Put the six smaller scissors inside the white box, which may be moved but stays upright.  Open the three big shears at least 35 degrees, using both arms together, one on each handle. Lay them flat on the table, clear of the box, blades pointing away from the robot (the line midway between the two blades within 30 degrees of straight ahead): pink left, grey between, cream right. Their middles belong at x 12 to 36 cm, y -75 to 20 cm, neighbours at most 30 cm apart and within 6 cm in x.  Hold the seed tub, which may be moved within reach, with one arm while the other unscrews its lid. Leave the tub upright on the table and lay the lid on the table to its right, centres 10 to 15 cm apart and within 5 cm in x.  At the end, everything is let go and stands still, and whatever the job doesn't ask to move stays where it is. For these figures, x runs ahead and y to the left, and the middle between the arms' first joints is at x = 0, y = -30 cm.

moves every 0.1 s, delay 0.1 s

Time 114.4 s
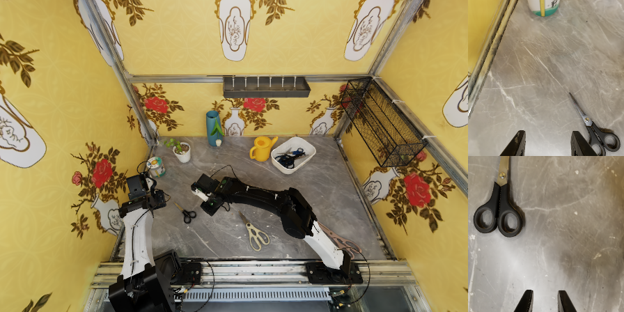C551 R470708341467593512556509582020 L419689342483583554596502527038

R478490497501507507500
R479489498502506506500
R480489499502505506500
R481489500502504506500
R483490499502504506500
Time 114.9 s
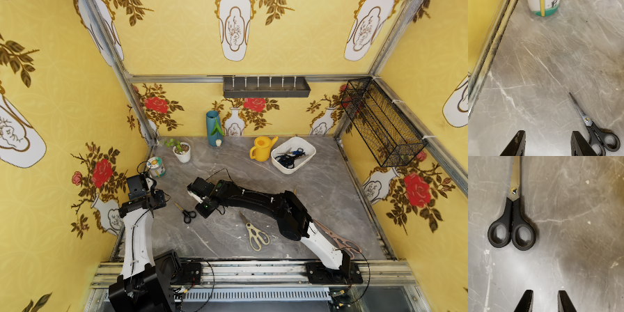C551 R465708339465593513560512579020 L419689342483583554596502527038

R483490500502504506500
R484490501502504505500
R486489502503503505500
R488489503503502505500
R491489503503502504500
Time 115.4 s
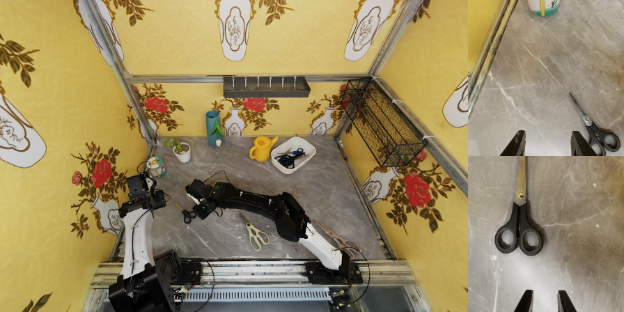C551 R463708337464592514562513577020 L419689342483583554596502527038

R491489504503502504500
R491489503502502504500
R491489503502501504500
R492492502502500504500
R496496502
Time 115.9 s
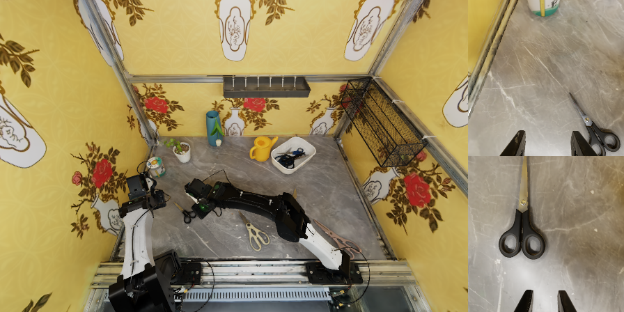C551 R461706338462591516563513577020 L419689342483583554596502527038

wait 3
R502501499
R502501499
R502501499
R502501499
hold
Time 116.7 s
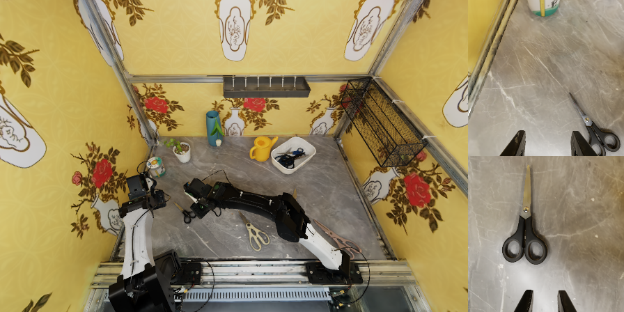C551 R460706338460590516563514577020 L419689342483583554596502527038

hold
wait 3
R494511504
R488521506501499501500
R486525507
R484529508502498501500
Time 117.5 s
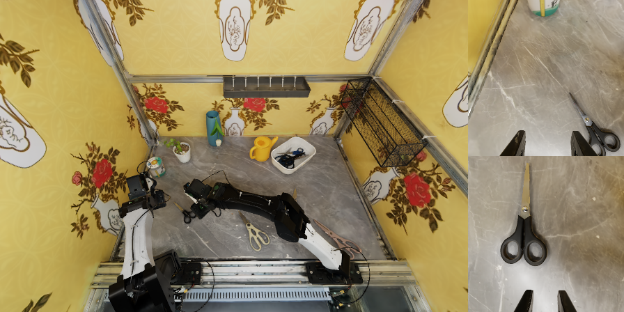C551 R460708339460590516563514577020 L419689342483583554596502527038

R485526508
R484518509502498502500
R486510508502499502500
R488507507
R491508506
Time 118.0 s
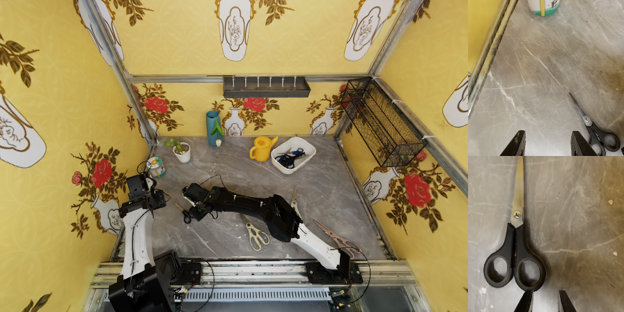C551 R456716340461590516562513577020 L419689342483583554596502527038

R491511505
R492513505
R492514505
R493513505
R493511505
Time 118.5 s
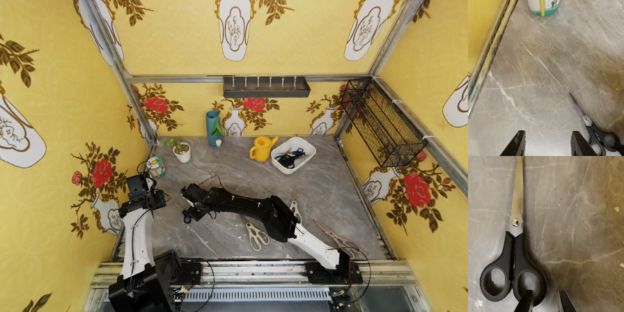C551 R454719341460590516562513578020 L419689342483583554596502527038

R494509505
R495507504
R496507503
R496506503
R497506503
R497506503
R497506503
R497506503
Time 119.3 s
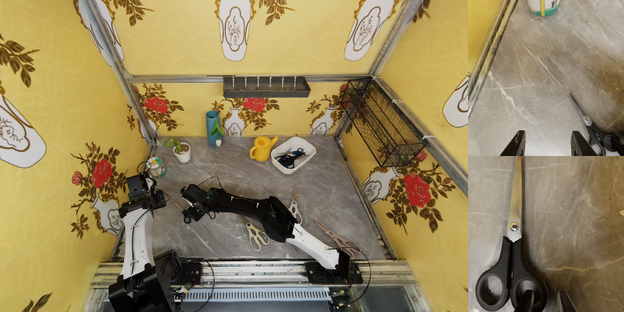C551 R453721342460590517562513578020 L419689342483583554596502527038

R498504503
R500503501
R501503500
R502503500
R502503500
R502503500
R502503500
R501503500
R501503499
R501503499
R501503500
R501503500500500500481
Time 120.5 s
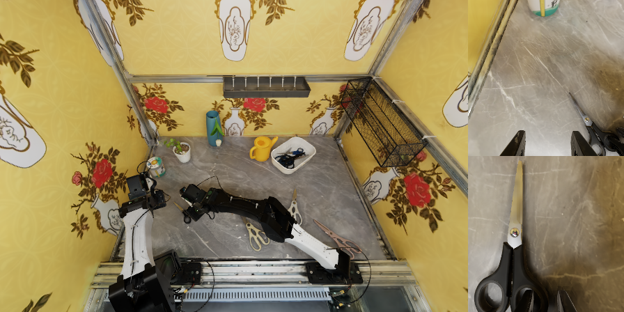C551 R452721342459590517561513578020 L419689342483583554596502527038

R501503500500500500481
R501502499499500500491
R502502499499500499492
R502502499499500499492
R502502498
R502502498
R502493498500500501492
R502483499
R502467499501500504492
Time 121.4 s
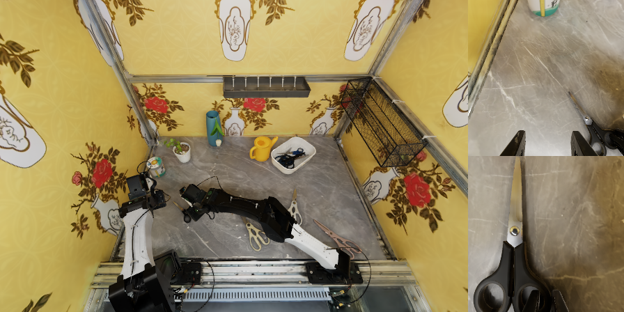C551 R452721342459589518561513578009 L419689342483583554596502527038

R501450499502500505492
R501433498503500507492
R498416500504500510492
R495418502505500512492
R492426503505500512492
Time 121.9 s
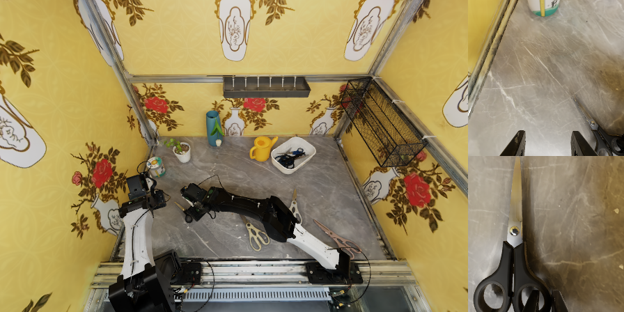C551 R454717341460590517561512578009 L419689342483583554596502527038

R492440503504500511492
R493452503504500509492
R494456502503500508492
R494455502503500508492
R494457503503500508492
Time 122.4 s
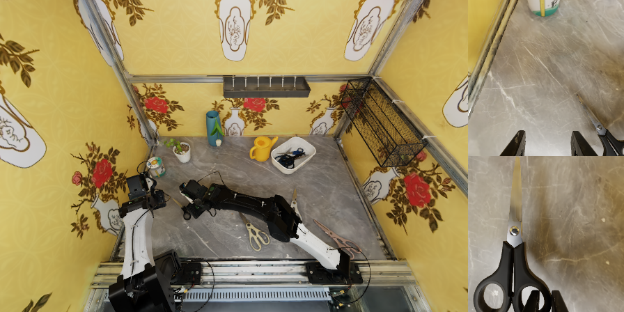C551 R454710341458589518561513578009 L419689342483583554596502527038

R493461502503500508492
R494473502502500506492
R497491501
R499506500
R501513499
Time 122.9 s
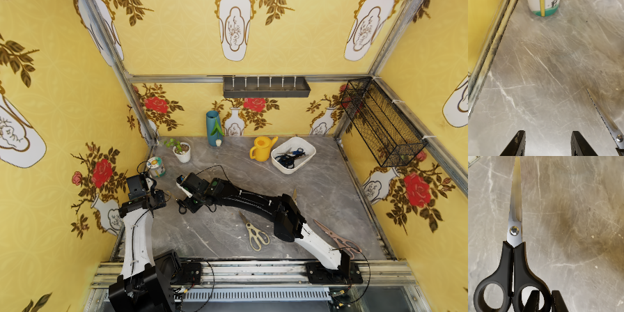C551 R452697342450584521560515579009 L419689342483583554596502527038

R501513500
R501512500
R501512499
R501512499
R501511500
R500509500
R499506500
R499506500
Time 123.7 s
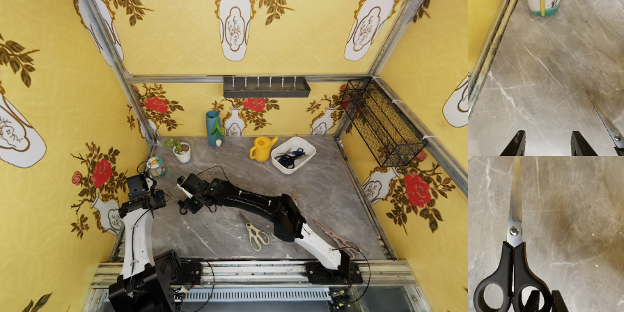C551 R452698342451584521560515579009 L419689342483583554596502527038

R500507500
R500506501
R500503500
hold
hold
hold
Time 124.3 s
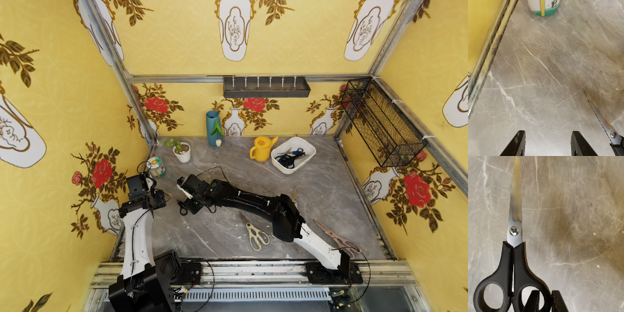C551 R452700342451585521560515579009 L419689342483583554596502527038

hold
R513498508500504500492
R526498516500508500492
R532495517500510500492
R534474526502513504492
R530456532504514508492
R532453532505515509492
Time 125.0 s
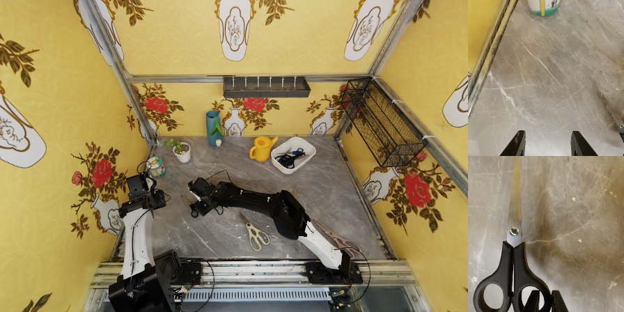C551 R464710345461590520567513573009 L419689342483583554596502527038

R524459525505512508492
R527468523504513506492
R529474523503513505492
R536477525503515504492
R529474523503513504492
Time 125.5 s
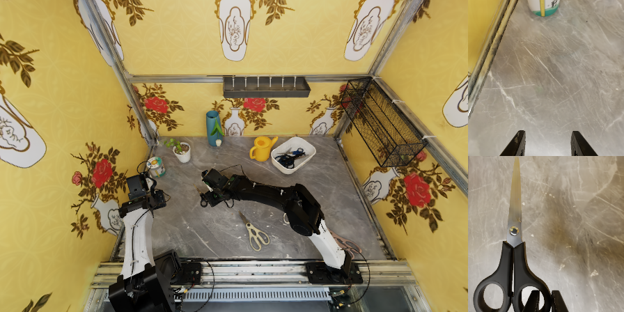C551 R476706354462588527577515562009 L419689342483583554596502527038

R530470525504514504492
R531470525504514504492
R538472525504515504492
R531474522504513503492
R532474523504514503492
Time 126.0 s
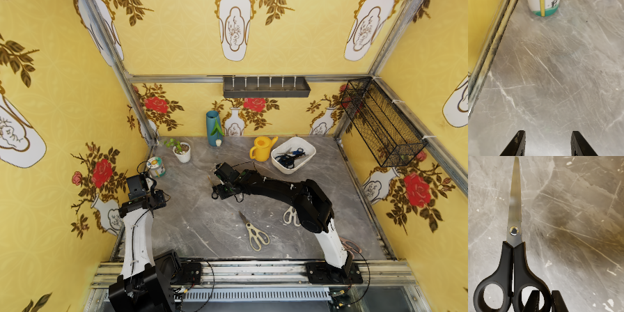C551 R489705362467589532586515548009 L419689342483583554596502527038

R533475523504514503492
R540477523503515503492
R533476520503513503492
R533475523504514503492
R534475522504514502492
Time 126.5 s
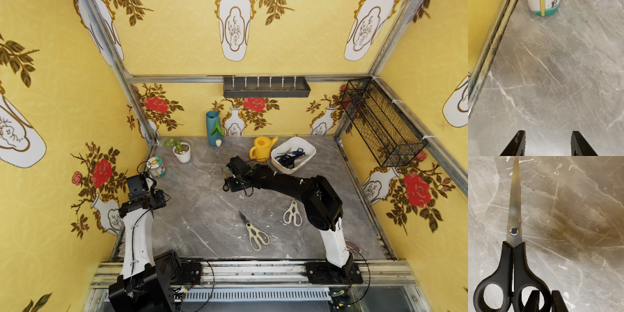C551 R502704371472589537593515534009 L419689342483583554596502527038

R540477523503516501492
R534478519503513501492
R537478519503514501492
R539480517502514500492
R543480519502515500492
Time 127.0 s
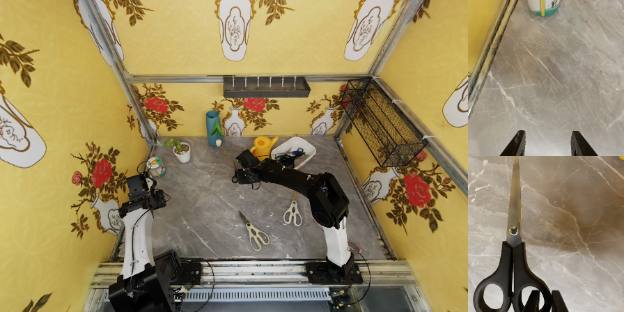C551 R513702379478588541597516519009 L419689342483583554596502527038

R537480516502513500492
R539481516502514499492
R540481515502514499492
R545481518501516499492
R538480514502513499492
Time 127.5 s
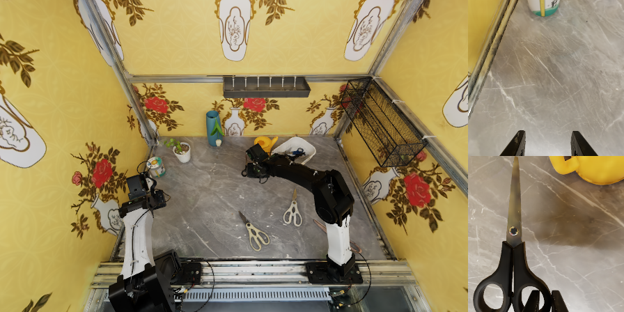C551 R526702387485589543599515503009 L419689342483583554596502527038

R539479515502514499492
R538478517502514499492
R542477520502515499492
R534476518503513500492
R537479519503514499492
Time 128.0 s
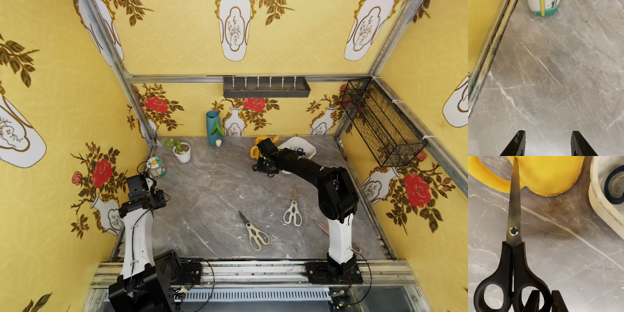C551 R541701394493590544598515486009 L419689342483583554596502527038

R538483519502514498492
R542484521501515498492
R536486519501513498492
R538492518500513497492
R539495516499513497492
